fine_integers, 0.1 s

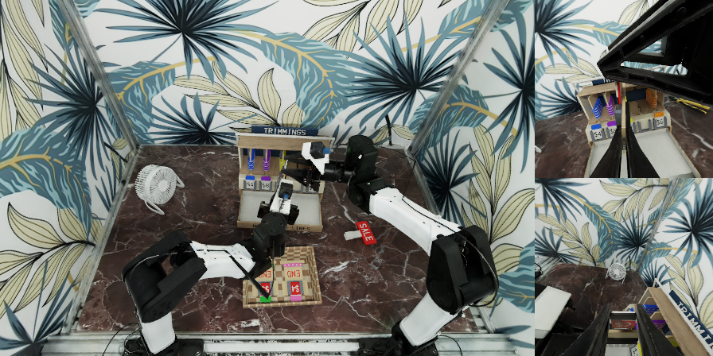R 390 -12 299, 23 97 -8, 94 -20 26, 31. L 373 1 215, 99 -16 -1, -16 -98 -15, 4. Camera -115 58 879, 62 -2 -78, -1 -100 2
38969,-1225,29918,-13217,-13766,-15104,3095,37298,72,21540,21982,-3422,22085,402

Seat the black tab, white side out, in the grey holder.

38105,-1409,31684,-12701,-13998,-15489,2816,37268,39,21649,21906,-3310,22071,98
